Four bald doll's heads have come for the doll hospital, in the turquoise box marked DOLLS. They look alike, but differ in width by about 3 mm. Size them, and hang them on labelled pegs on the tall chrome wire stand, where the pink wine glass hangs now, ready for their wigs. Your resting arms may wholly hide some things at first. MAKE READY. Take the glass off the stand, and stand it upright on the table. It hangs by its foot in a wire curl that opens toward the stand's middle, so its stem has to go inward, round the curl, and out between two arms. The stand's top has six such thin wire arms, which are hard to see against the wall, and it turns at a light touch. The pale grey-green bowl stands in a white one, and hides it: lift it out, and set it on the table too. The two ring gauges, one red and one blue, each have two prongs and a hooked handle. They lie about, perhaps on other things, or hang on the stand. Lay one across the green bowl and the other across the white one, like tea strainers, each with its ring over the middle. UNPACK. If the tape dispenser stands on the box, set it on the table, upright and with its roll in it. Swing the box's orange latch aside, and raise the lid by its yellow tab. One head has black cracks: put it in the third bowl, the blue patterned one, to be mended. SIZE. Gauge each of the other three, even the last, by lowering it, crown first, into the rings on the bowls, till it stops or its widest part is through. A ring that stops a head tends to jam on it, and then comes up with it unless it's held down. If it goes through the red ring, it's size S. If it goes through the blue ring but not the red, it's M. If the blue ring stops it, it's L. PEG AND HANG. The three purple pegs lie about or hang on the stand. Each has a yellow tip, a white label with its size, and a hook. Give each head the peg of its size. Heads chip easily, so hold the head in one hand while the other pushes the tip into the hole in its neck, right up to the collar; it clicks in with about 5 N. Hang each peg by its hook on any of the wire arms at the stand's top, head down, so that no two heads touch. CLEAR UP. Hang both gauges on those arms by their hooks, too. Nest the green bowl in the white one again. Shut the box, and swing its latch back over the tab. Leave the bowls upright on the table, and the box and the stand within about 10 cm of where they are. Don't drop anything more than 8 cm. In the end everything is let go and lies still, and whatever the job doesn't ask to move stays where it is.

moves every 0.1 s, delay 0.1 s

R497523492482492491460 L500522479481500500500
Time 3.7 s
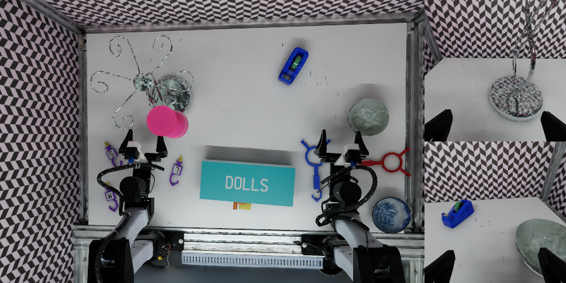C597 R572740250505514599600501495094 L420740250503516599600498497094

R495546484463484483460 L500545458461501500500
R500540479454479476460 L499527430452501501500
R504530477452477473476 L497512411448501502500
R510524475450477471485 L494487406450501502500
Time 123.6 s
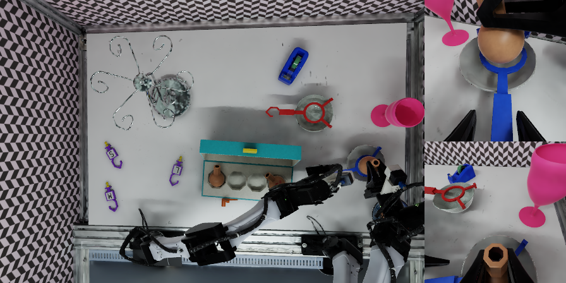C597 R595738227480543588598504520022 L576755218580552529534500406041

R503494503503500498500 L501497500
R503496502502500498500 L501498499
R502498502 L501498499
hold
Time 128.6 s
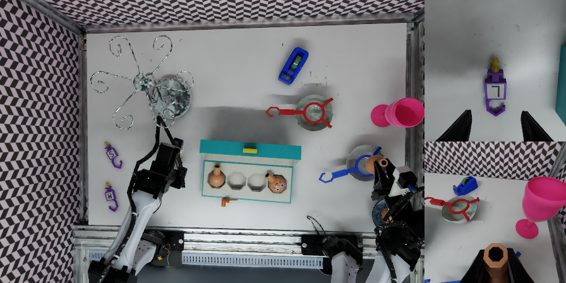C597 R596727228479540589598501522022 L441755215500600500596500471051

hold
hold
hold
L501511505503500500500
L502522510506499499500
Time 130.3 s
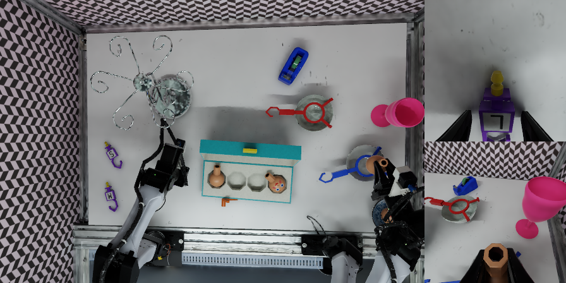C597 R596727228479540589598501522022 L440767214499600500596501472051

hold
hold
L500500500500500500460
L500500500500500500460
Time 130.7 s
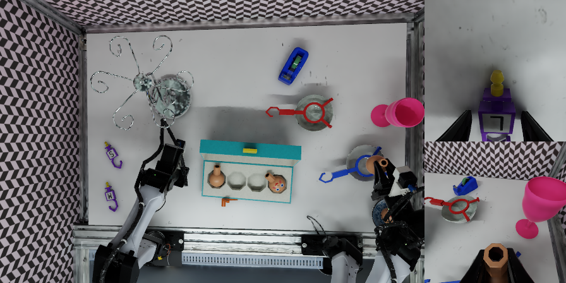C597 R596727228479540589598501522022 L440768214499600500596501472042

L500500500500500500466
L500500500500500500470
L500500500500500500470
L500500500500500500470
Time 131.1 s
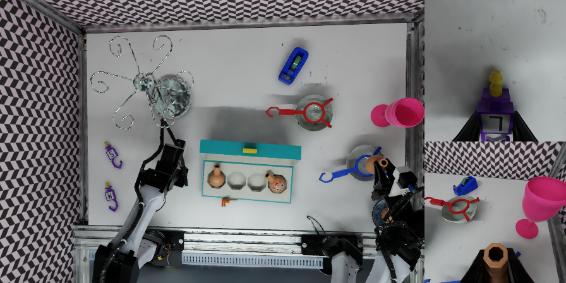C597 R596727228479540589598501522022 L440768214499600500596501472031

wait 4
L498488494497503501490
L496476489495506501490
L491470495496517501490
L488467506501527499490
L476474515503540497490
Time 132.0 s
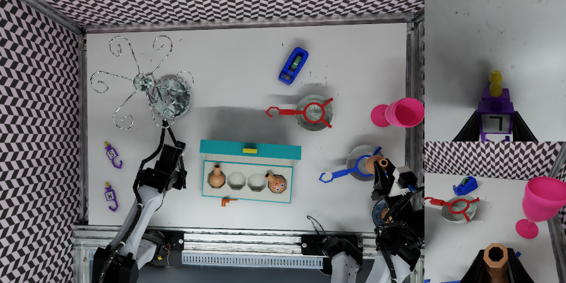C597 R596727228479540589598501522022 L438764212498600496594501465031

L467483517503550498490
L461488518502555498490
L460489518502557498490
L461491521503556499490
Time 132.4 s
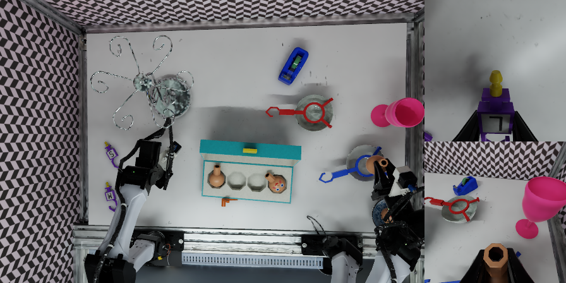C597 R596727228479540589598501522022 L426760217498600498573500432031

L461494522503554499490
L467504521503544500490
L472510522504535500490
L485515513502521499490
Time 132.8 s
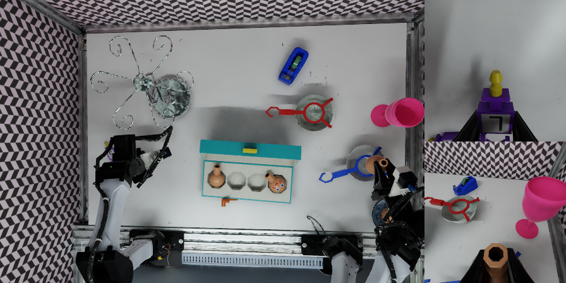C597 R596727228479540589598501522022 L413761221497600499538500408031

L494516505500510498490
L500510502500504498490
L502506500
L502501501
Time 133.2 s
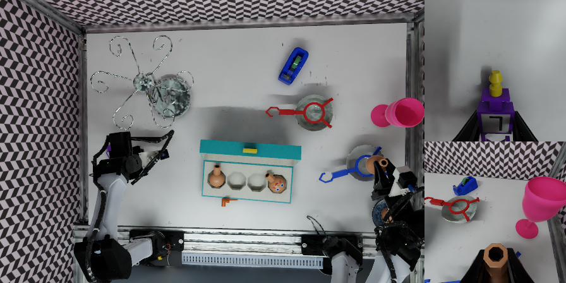C597 R596727228480540589598501522022 L410766223497600499528500404031

L502500501
hold
L502500500
L502500500
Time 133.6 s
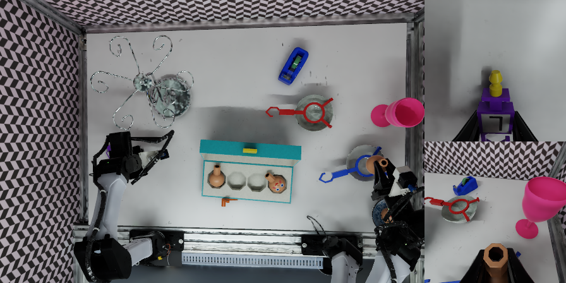C597 R596727228480540589598501522022 L410766223497600500527500404031

L502500500
L502500500
hold
hold
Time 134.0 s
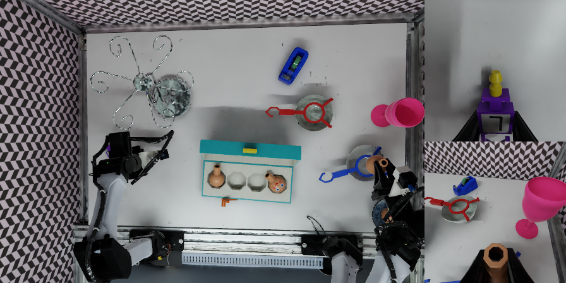C597 R596727228480540589598501522022 L410766223499600500527500404031

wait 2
L500502501
L500504502
L501503497498500500521
L501501493497500500521
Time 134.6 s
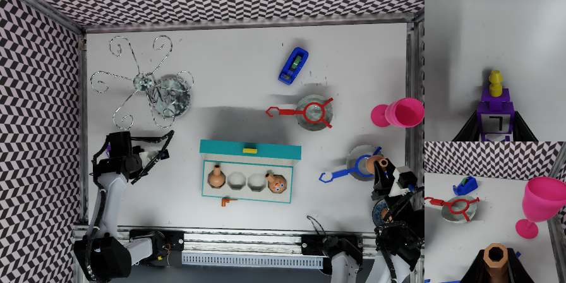C597 R596727228480540589598501522022 L410767223499600499527499404032

L501486491497498500519
L501473489496495500500
L500464497500485501500
L499458506505474502500
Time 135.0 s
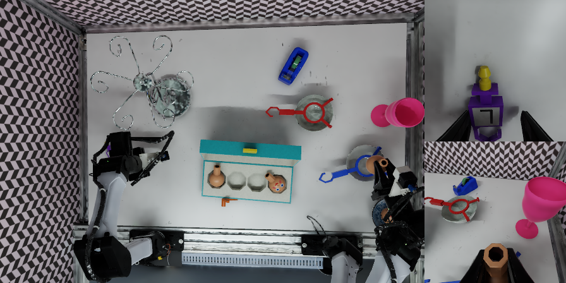C597 R596727228480540589598501522022 L411765221500600494529494404051

L498467510509460503500
L499479509509450503500
L499488506508445503500
L499491504508443503500
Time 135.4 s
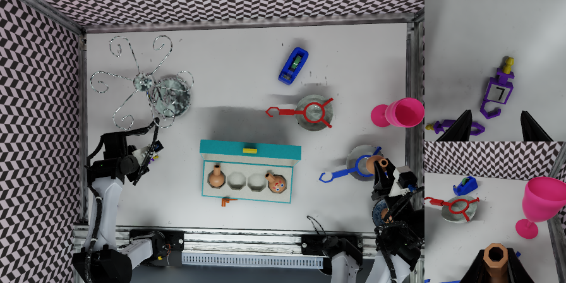C597 R596727228480540589598501522022 L410757223499600500565501424051

L498492503508443504500
L498492502508443504500
L497491503508443504500
L497492503508442505500
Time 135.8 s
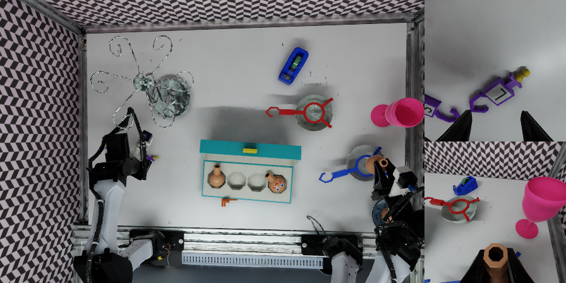C597 R596727228480540589598501522022 L411757223497600502592504462051

L497492503508442505500
L497492502508442505500
L497492502508442505500
L496492501508442506500
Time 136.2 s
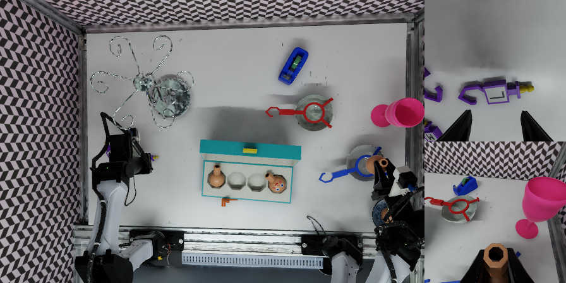C597 R596727228480540589598501522022 L411757223494600502599506514051

L497492501508443506500
L496491500508443506500
L496491500507442506500
L496491500507442506500
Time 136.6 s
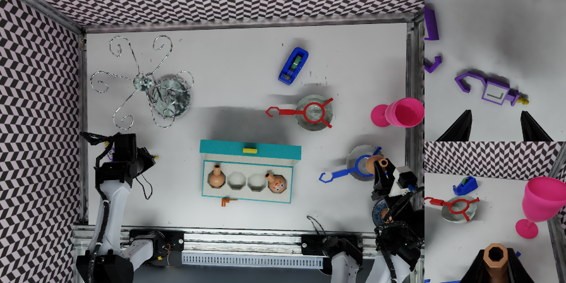C597 R596727228480540589598501522022 L412757222490599501573507568051

L496491501506442506500
L496492502506443507500
L496494501505443506500
L496495500504444506500
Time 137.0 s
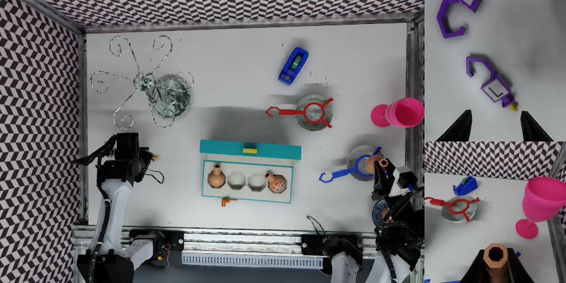C597 R596727228480540589598501522022 L413756222488599500534505594051

L496495500504448506500
L497494501504453506500
L496495502503467506500
L496495503502479506500
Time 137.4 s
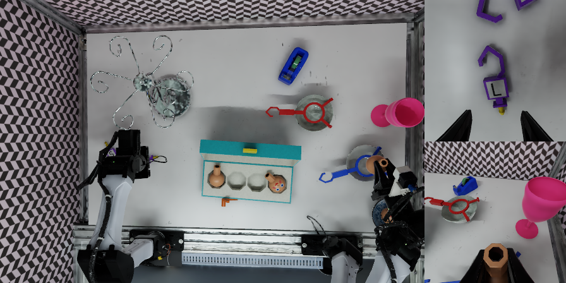C597 R596727228480540589598501522022 L413756223488599497487502599051

L495495502501488505500
L495495501500493505500
L495495499500496505500
L495495499499498505500
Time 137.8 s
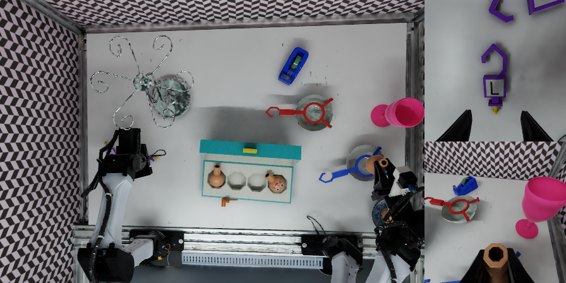C597 R596727228480540589598501522022 L414756224488599496474500597051

L495496499499499505500
L495496499499499505500
L496496500500499504500
L497498499500500503500
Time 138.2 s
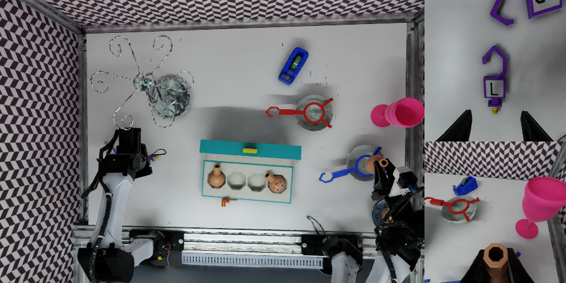C597 R596727228480540589598501522022 L413755223486599496473500596051

L498499499
hold
hold
hold
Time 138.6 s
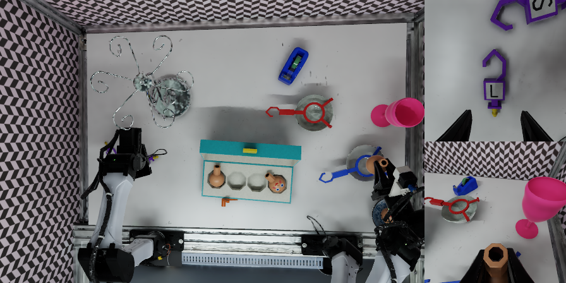C597 R596727228480540589598501522022 L412755223483598495473500596051

hold
L499510505503500501500
L497521510506499501500
L497530507505499502500
L496534504503499501500
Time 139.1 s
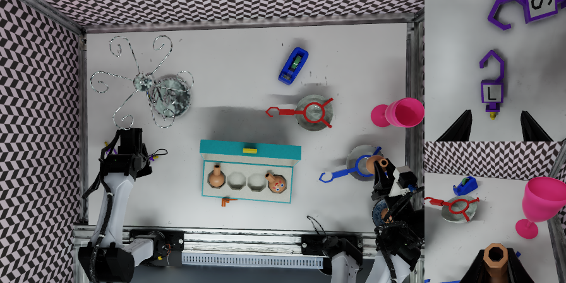C597 R596727228480540589598501522022 L412757224482598497473498596051

L496530499500499501500
L496524495499499500500
L498515497
L498510499
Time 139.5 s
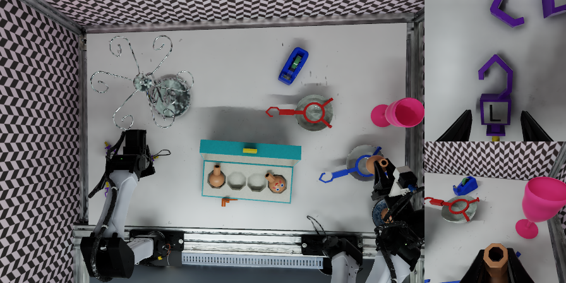C597 R596727228480540589598501522022 L412765222482598496472499596051

L498507501
L498506500
L498506498
L498506498
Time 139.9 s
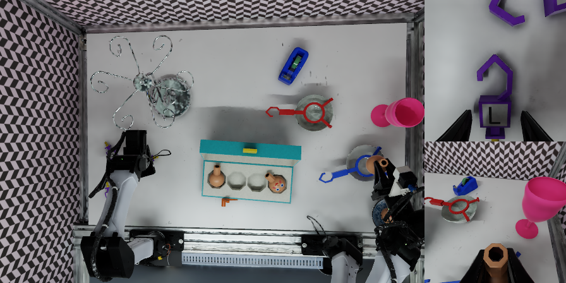C597 R596727228480540589598501522022 L412766223482598497472498596051

L498505498
L498503499
hold
hold
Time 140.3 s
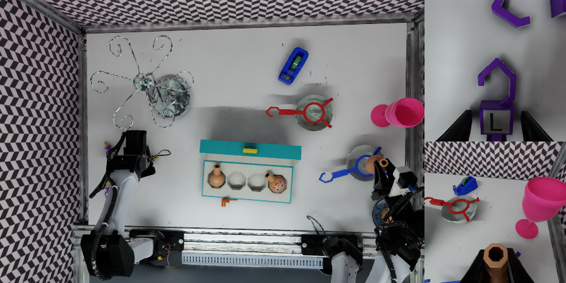C597 R596727228480540589598501522022 L411767222482598496472499596051

L501500500499500500460
L501500500499500500460
L501500500499500500467
L501500500500500500470
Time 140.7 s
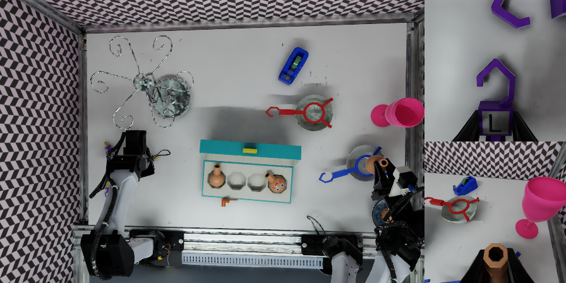C597 R596727228480540589598501522022 L411767222482598496472498596031

L500500500500500500470
L501500500500501500470
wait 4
R487503494496497501500 L500487497498502500490
R475506487492494501500 L500474495497504500490
R456501481489489500500 L508462503508512500490
